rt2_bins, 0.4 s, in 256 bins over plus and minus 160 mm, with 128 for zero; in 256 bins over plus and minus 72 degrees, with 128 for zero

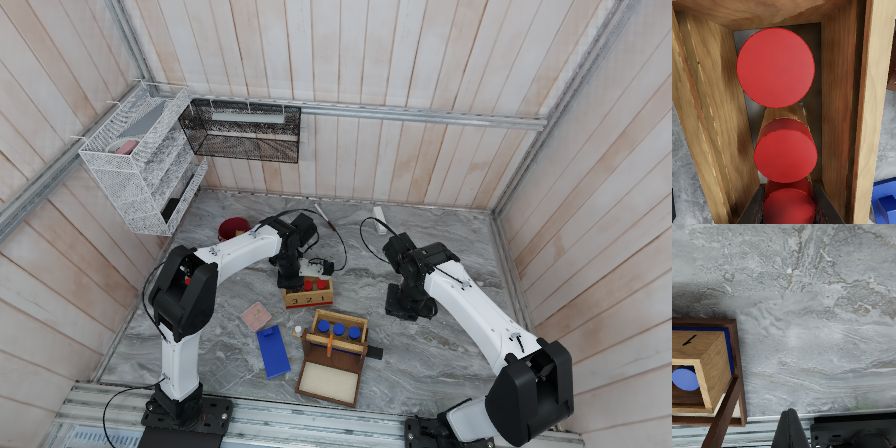R 225 -185 156, 1 1 -100, -13 -99 -1, 0. L 328 98 75, 0 -9 -100, -99 -13 1, 29. Camera -106 -41 880, 64 4 -77, 9 -100 2

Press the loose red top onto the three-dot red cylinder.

0 128 128 128 128 128 128 255 128 128 128 129 128 128 206
